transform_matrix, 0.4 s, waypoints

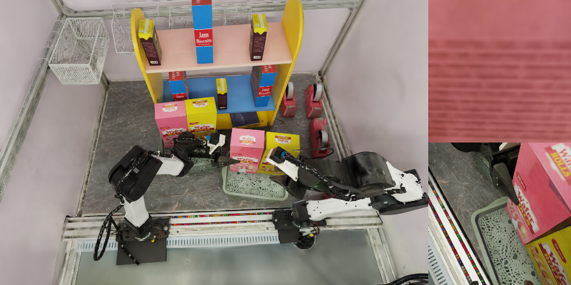R 75 -160 336, 42 56 -72, 83 -55 5, 32. L 215 -72 201, -18 -98 7, -98 18 -2, 61. Camera -155 24 992, 47 -2 -88, -7 -100 -2
right matrix: 0.367 0.831 0.419 0.075 0.618 -0.554 0.558 -0.160 0.695 0.054 -0.717 0.336; gripper: 0.032
left matrix: -0.004 -0.984 -0.179 0.215 0.071 0.179 -0.981 -0.072 0.997 -0.017 0.069 0.201; gripper: 0.061

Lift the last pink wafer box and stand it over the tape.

right matrix: 0.368 0.830 0.419 0.075 0.618 -0.555 0.556 -0.160 0.694 0.055 -0.718 0.336; gripper: 0.031
left matrix: 0.011 -0.986 -0.168 0.219 0.046 0.169 -0.985 -0.070 0.999 0.003 0.047 0.196; gripper: 0.049
